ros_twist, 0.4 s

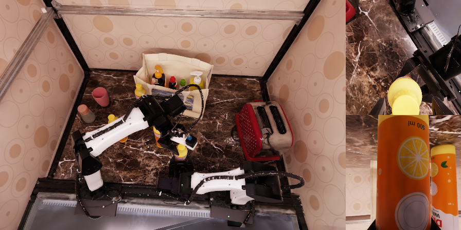R 158 -61 123, 88 6 -47, -6 100 1, 48. L 158 -57 239, -28 -48 -83, -86 51 0, 55. Camera -119 -42 977, 50 3 -87, 6 -100 0

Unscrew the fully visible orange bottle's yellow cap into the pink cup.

right_twist: {linear: {x: 0.000, y: 0.000, z: 0.000}, angular: {x: 0.00, y: 0.00, z: 0.00}}
right_gripper: {position: 0.003}
left_twist: {linear: {x: 0.000, y: 0.001, z: 0.000}, angular: {x: 0.00, y: 0.00, z: 0.00}}
left_gripper: {position: 0.056}
